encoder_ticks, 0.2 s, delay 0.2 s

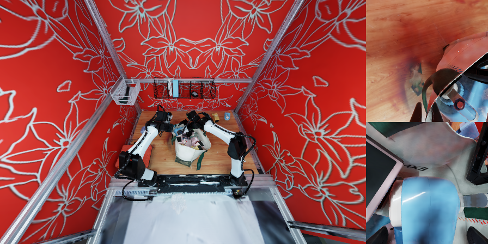R joints 42 114 101 -40 -20 -83, 346 82 176, 20 64 -75, 68 45 57, 87. L joints -15 82 74 -46 9 -1, 352 173 199, 50 -32 -81, -34 -93 15, 10. Camera -149 80 879, 64 -1 -77, -1 -100 1
2522,3341,3196,1590,1823,1105,87,1883,2983,2885,1527,2155,2040,10

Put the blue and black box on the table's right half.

2517,3390,3220,1584,1820,1074,88,1884,2981,2883,1525,2143,2037,0
